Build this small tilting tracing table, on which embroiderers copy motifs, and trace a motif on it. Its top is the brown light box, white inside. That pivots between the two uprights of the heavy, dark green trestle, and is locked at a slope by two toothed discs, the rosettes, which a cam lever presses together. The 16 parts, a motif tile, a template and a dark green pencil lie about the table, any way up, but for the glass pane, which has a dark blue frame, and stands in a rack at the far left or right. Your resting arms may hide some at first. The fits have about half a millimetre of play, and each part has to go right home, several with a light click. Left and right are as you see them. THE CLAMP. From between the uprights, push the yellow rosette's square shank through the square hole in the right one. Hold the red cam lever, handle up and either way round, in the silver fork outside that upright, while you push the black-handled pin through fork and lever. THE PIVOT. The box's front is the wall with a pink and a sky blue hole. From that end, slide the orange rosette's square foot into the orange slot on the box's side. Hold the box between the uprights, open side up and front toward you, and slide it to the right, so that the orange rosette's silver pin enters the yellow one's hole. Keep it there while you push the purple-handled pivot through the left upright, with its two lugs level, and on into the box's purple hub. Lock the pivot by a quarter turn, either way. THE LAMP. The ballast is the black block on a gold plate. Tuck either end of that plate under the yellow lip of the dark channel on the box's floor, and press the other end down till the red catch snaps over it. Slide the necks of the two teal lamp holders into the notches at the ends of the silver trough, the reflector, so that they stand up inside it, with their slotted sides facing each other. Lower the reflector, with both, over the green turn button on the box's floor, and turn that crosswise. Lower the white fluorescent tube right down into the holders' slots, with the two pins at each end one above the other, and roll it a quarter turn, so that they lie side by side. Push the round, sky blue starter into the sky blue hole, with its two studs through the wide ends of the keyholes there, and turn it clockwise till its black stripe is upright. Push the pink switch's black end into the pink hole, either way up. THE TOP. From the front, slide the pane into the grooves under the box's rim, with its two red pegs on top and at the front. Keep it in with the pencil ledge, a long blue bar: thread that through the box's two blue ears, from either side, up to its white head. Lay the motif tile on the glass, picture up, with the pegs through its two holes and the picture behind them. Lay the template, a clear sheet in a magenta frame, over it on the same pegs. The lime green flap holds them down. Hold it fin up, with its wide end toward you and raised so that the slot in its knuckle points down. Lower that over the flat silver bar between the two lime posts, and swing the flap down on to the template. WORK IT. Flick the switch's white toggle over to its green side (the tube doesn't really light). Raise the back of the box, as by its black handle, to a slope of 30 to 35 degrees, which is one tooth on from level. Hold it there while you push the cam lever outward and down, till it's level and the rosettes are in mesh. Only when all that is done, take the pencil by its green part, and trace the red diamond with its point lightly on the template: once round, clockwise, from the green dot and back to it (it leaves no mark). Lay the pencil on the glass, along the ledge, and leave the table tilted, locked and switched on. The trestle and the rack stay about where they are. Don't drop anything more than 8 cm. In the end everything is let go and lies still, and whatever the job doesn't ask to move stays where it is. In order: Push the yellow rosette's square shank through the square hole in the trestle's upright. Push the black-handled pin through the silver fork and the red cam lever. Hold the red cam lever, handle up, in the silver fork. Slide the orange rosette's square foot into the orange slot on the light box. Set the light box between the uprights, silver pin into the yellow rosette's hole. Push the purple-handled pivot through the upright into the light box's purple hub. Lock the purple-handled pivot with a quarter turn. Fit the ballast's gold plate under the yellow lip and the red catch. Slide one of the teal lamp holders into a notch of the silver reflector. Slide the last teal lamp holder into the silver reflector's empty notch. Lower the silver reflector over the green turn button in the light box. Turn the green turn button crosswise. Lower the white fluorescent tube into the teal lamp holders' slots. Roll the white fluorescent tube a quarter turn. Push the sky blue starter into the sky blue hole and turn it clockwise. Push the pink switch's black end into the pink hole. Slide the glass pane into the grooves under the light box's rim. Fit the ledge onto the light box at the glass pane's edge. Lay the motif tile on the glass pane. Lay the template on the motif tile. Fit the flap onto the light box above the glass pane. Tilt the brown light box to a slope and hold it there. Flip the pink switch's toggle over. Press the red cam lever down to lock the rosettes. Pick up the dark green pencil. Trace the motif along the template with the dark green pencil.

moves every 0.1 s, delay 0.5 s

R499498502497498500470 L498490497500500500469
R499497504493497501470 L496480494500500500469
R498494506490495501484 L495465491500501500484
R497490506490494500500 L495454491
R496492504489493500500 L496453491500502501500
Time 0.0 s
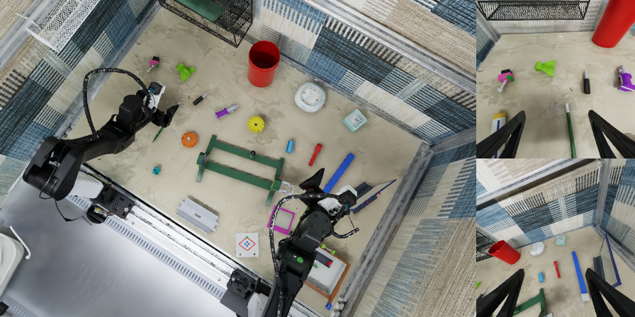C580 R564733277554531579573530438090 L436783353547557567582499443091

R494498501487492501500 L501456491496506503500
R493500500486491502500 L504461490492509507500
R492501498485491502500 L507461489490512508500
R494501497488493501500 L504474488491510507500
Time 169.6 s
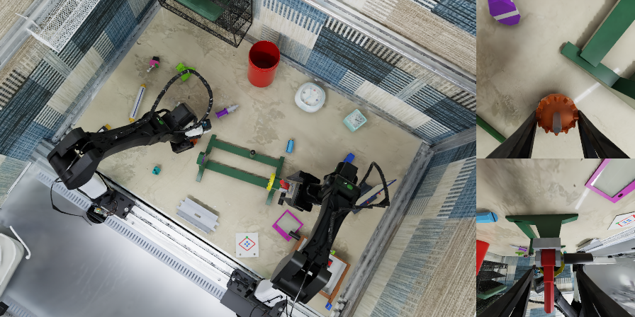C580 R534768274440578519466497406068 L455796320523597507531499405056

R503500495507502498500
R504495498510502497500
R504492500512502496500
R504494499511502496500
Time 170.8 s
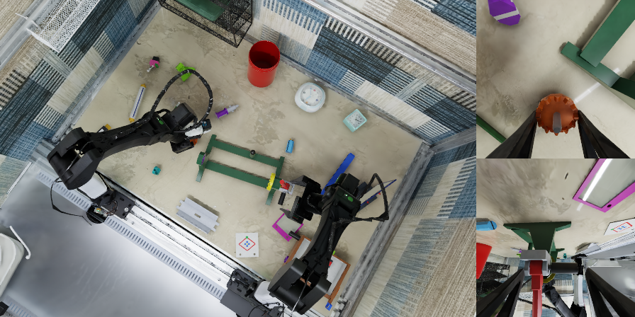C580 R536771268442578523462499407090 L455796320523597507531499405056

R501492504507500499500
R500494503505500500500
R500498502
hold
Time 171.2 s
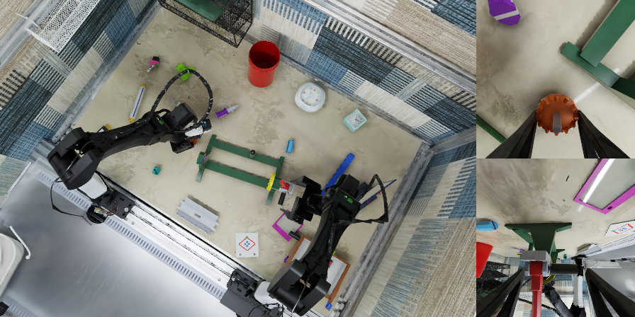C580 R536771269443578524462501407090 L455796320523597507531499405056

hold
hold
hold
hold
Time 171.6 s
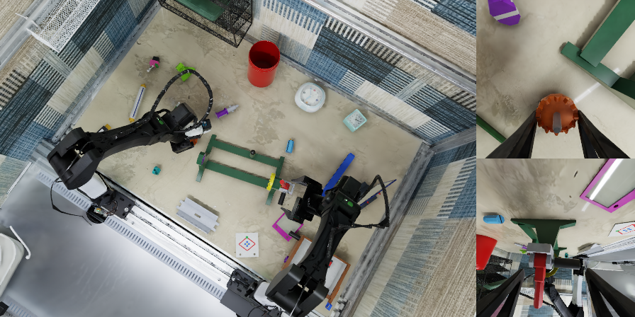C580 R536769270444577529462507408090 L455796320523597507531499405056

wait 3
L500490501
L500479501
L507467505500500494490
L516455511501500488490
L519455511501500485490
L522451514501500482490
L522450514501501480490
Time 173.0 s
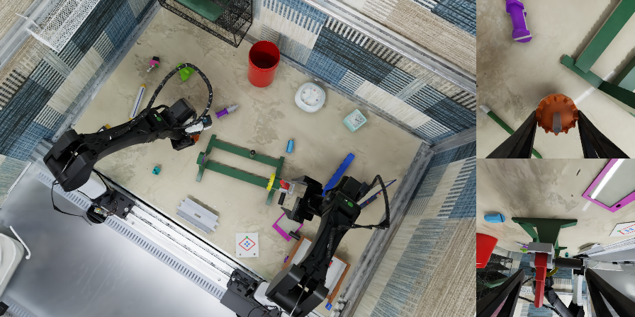C580 R536769270443577530462508408090 L458787322530595507532497405056

R498503501 L522444515505504478490
R497505501 L522440514506505476490
R497505502 L519446514505504479490
R497505504 L518442514507505478490
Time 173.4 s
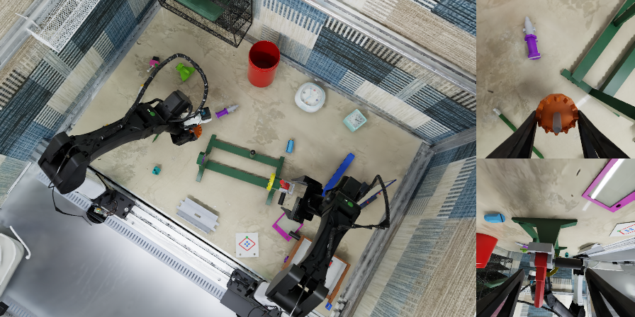C580 R536769270443577530462508408090 L462780325541591506532492406056

R498504505501501499500 L517442512507505478490
R497504505 L516442511508505478490
R497503505 L514449510508505482490
R497501506 L513451508508505483490
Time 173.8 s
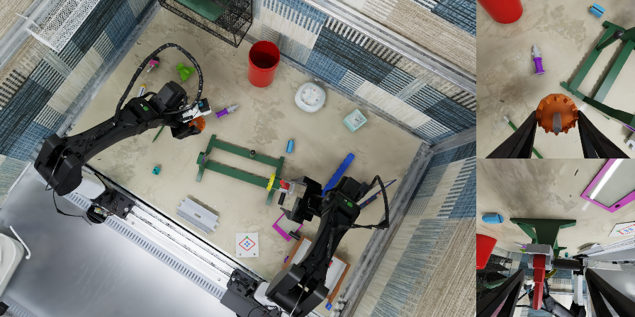C580 R536770269443577529462507408090 L465771328554584507530488405056

R497500505 L511453507508505484490
R497500505 L509454507507504485490
R497500504 L509454507508504485490
R497500504 L509455507508504486490
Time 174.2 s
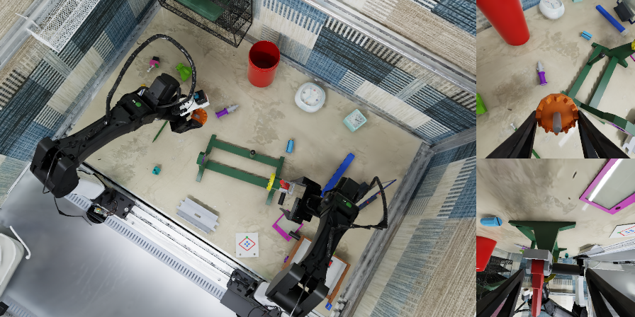C580 R536771269443577530461507408090 L467764331562578507527487405056

R496500504 L508456506508504486490
R497499504 L507457507508504487490
R498499503500501500500 L507457507508504487490
L507458506508504487490
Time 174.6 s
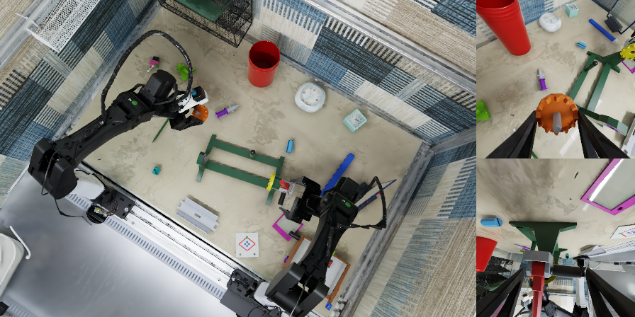C580 R536772270443577530461507408090 L468759332568573507525486404056

L507461504508504488490
L506464504508503490490
L505466504507503490490
L505466504507503491490
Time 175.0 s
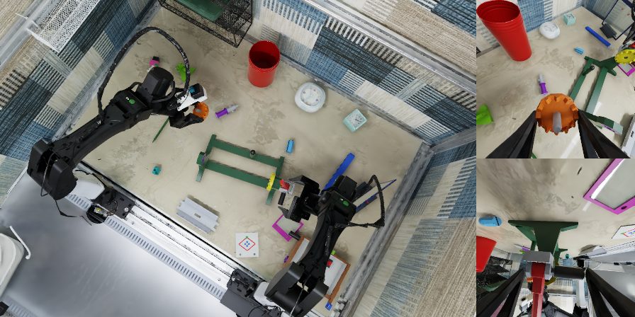C580 R535772271444577530461507408090 L469755333571570507523486404056

L505466504507503491490
L505467504507502491490
L504472502506502492490
L503482501504502495490
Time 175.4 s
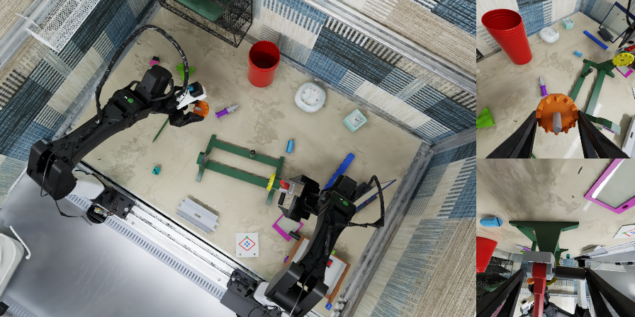C580 R535772271444577530460507408090 L470754333573568507522486403056

L502493501502501498490
hold
L500504501
L500504500
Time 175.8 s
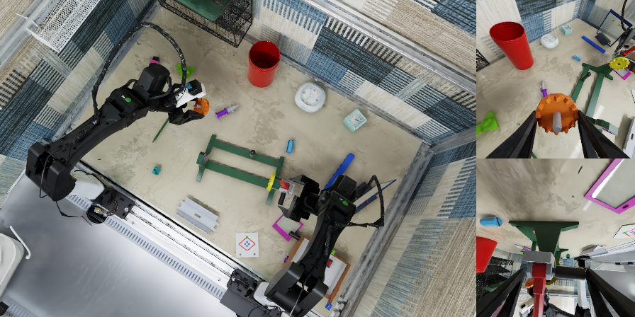C580 R535772271444577530460507408090 L470749334576565508520489403056

L500504500
L499504500
L499504500
L500504500
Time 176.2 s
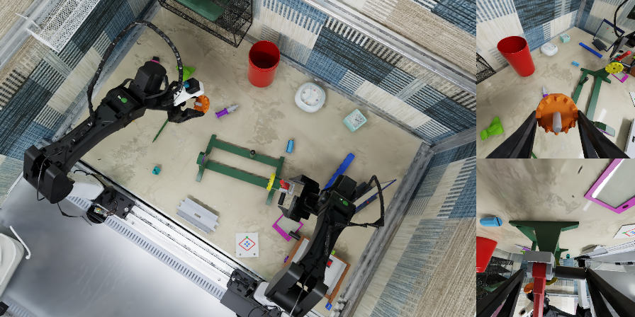C580 R535772271444577530460507408090 L471745334579561509518491402056

L500504500
L499504500
L499504500
R500500500500500500495 L499504500
R500500500500500500495 L500504500
R500500500500500500493 L499504501
R500500500500500500493 L499504500
R500500500500500500493 L499504500
R500500500500500500493 L500504500
R500500500501500500493 L500503500
R500500499500500500494
R499500498500500500495
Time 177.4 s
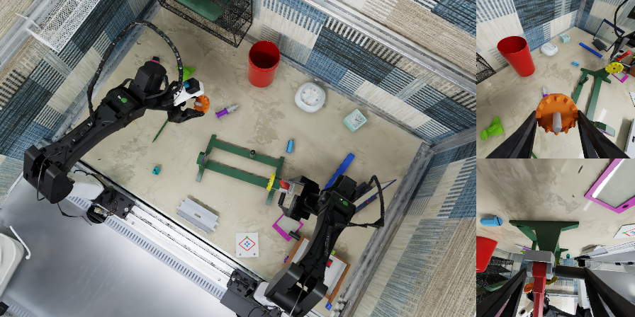C580 R535772271444577530460507408082 L471745334579561509518491402056

R499500498500500500495
R499500498500500500495
R499500498499500501506
hold
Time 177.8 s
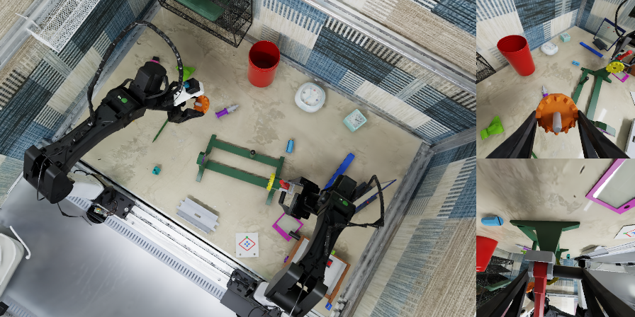C580 R535772271444577531460508408075 L471745334578562510519491402056

hold
hold
hold
hold
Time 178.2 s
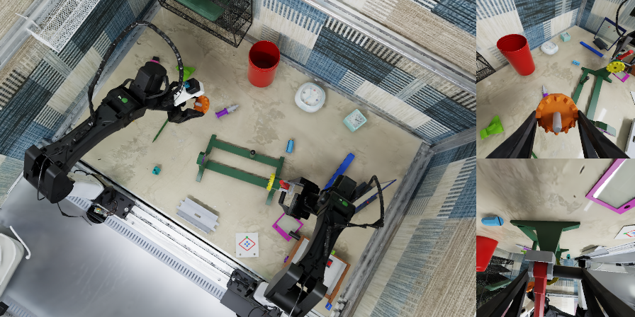C580 R535772271444577531460508409075 L471745334578562510519491402056

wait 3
R500500499499500500514
R500500499500500500514
R501500500500500500509
R503501504
R503501504
R503501504
R503501504
R503501504
